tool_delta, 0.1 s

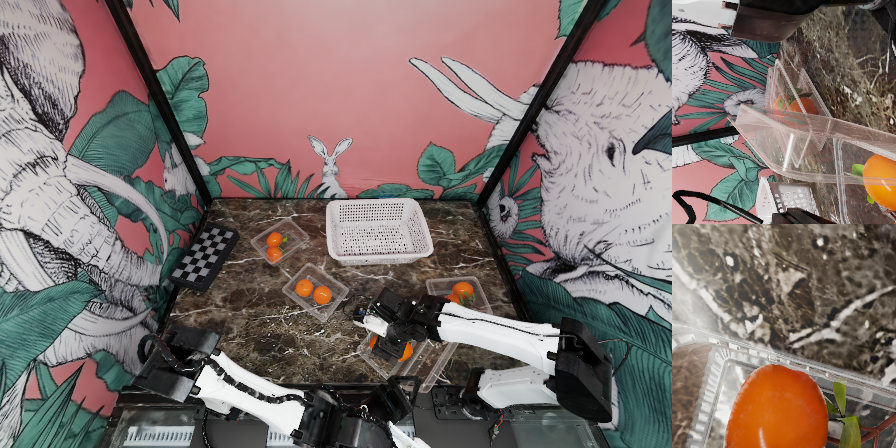R 141 803 260, -22 97 10, 43 0 90, 80. L 158 693 122, 79 36 49, -31 93 -18, 79. Camera 882, 1 77 64, 100 -1 0

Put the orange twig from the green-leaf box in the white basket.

R501501520499503500499 L500500500500500500501
